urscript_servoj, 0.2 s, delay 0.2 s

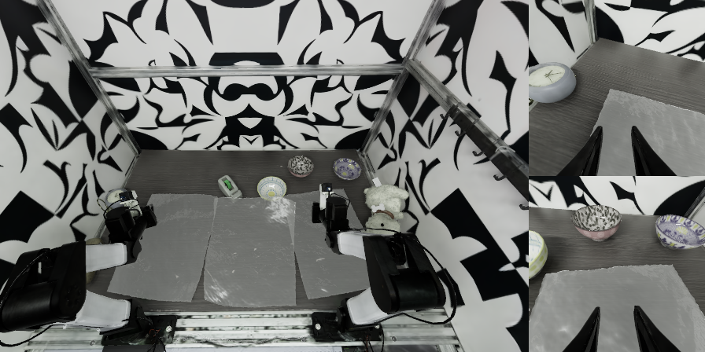R joints 5 91 29 29 3 0, 395 -285 61, 84 0 -54, 3 -100 4, 38. L joints 13 89 22 41 1 -6, 376 384 69, 87 17 -46, 24 -96 10, 31. Camera -55 -56 800, 62 -1 -78, -1 -100 0
servoj([0.0838, 1.5951, 0.5020, 0.5076, 0.0598, -0.0038]) # right
rq_move(147) # right
servoj([0.2351, 1.5471, 0.3910, 0.7084, 0.0187, -0.1102]) # left
rq_move(165) # left

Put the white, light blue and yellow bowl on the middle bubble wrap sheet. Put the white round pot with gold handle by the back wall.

servoj([0.1308, 1.6749, 0.8624, 0.0501, -0.0910, 0.0483]) # right
rq_move(150) # right
servoj([0.4078, 1.5194, 0.4981, 0.5607, 0.0296, -0.0725]) # left
rq_move(167) # left
